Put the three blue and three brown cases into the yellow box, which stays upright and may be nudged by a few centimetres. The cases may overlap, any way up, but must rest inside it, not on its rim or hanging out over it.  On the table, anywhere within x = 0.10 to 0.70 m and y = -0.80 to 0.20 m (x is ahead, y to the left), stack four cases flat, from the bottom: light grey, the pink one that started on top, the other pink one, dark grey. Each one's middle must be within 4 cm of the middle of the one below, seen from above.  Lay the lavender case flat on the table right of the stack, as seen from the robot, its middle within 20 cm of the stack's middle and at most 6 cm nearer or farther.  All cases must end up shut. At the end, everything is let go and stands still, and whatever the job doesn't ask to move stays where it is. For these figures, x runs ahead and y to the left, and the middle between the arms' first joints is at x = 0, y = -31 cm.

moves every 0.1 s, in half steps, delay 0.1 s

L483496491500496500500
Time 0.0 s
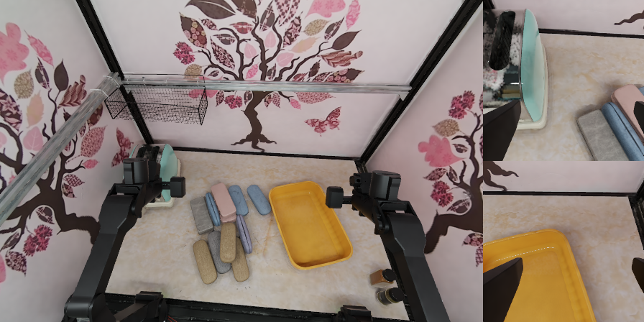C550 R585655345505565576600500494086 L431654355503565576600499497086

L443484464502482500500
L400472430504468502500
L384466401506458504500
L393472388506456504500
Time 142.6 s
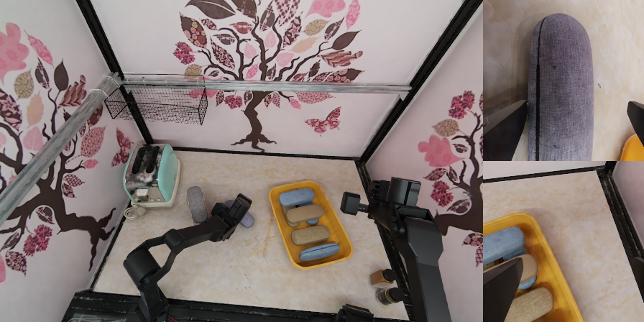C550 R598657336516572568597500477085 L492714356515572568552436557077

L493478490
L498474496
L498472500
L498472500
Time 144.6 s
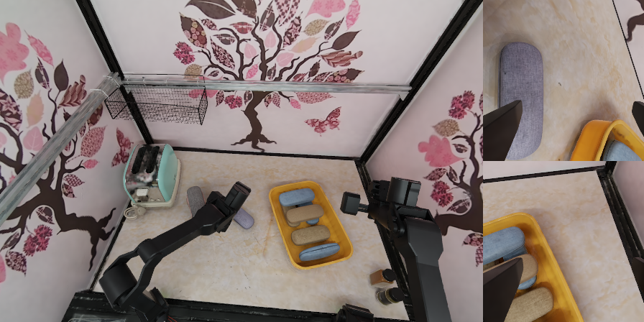C550 R598657336516572568597500477085 L491690355515572568552436556085

L496498502
L488494505500502504500
L475486508501504508500
L461478511501506512500
L449474514501508514500
L441470515503512516500
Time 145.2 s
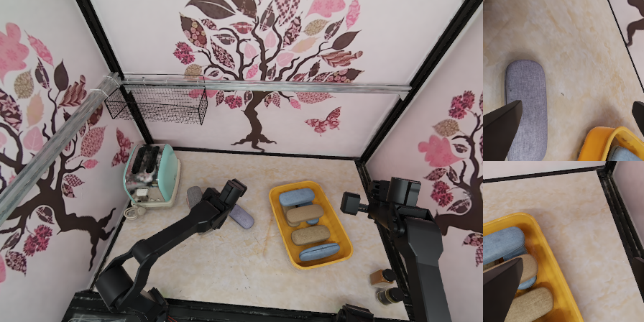C550 R598657336516572568597500477085 L484686357513572568558439554085

L431464513504514520500
L423460510504514522500
L416460507502514524500
L410456501502516526500
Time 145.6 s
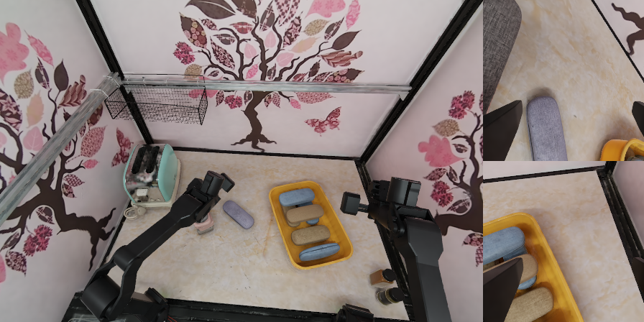C550 R598657336516572568597500477085 L469678360509572568571447546085

L407454495502516528500
L407456487502518528500
L408456481502518528500
L410456475502518528500
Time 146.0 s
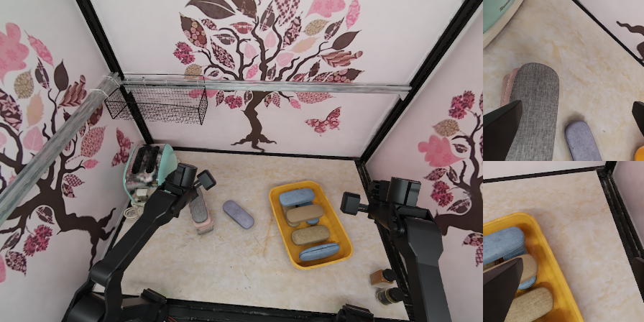C550 R598657336516572568597500477085 L450669358504573569585461536085

L413458469502518528500
L421462464502518528500
L427466460502516528500
L435466459502516526500
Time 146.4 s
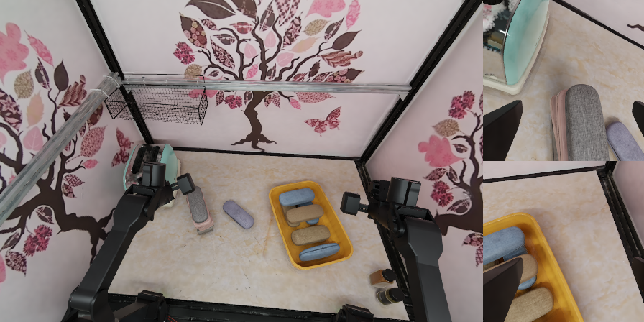C550 R598657336516572568597500477085 L434661351499572570595478524085

L443470458500514524500
L453474458500514522500
L461478461502512520500
L467482466501510518500
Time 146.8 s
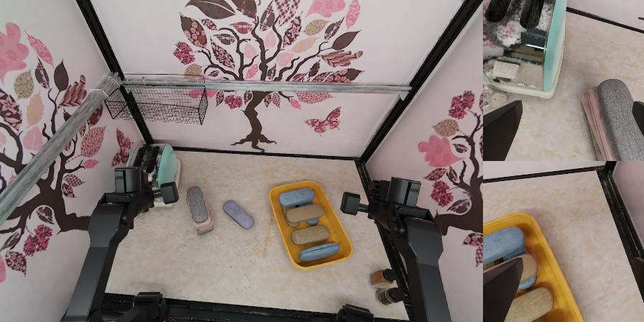C550 R598657336516572568597500477085 L423655343494571571599493515085

L476486472501508514500
L482490477499506510500
L489494487498504506500
L498496494
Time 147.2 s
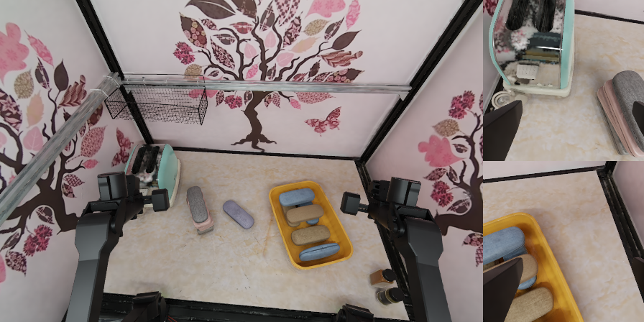C550 R598657336516572568597500477085 L419653339492570571599500511085

hold
hold
hold
hold
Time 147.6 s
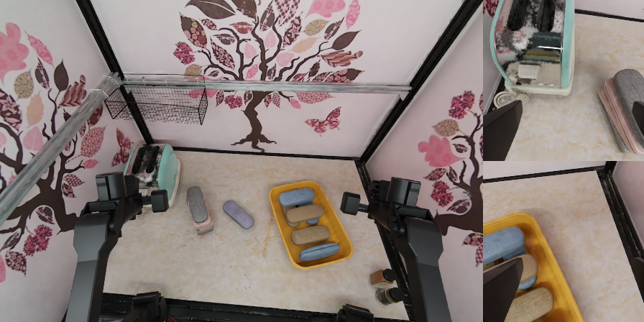C550 R598657336516572568597500477085 L419653339493570571599500510085

hold
hold
hold
hold
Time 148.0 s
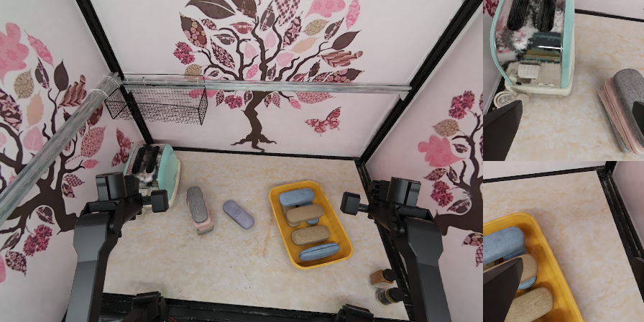C550 R598657336516572568597500477085 L419653339493570571599500510085

hold
hold
hold
hold
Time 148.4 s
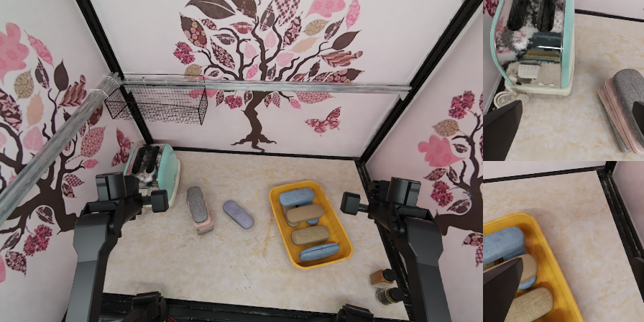C550 R598657336516572568597500477085 L419653339493570571599500510085

hold
hold
hold
hold
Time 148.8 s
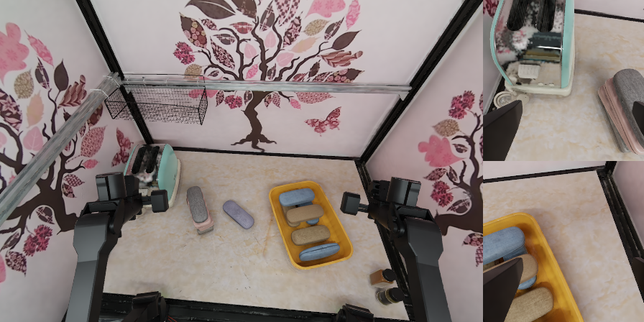C550 R598657336516572568597500477085 L419653339493570571599500510085

done
